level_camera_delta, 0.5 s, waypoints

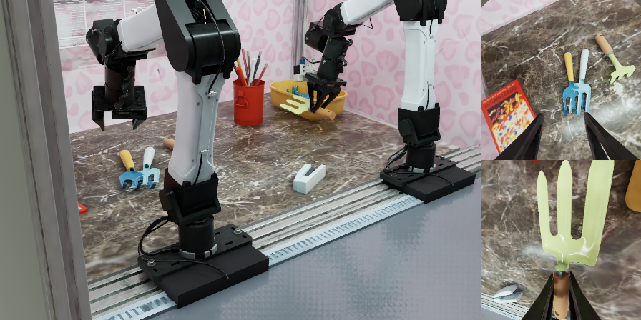R 212 473 1454, -24 97 -1, 77 20 60, 21. L -256 408 1129, -18 84 52, 97 6 24, 58. Camera 562, 0 40 92, 100 -1 0

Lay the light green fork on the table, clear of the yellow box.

R489536494503502503479
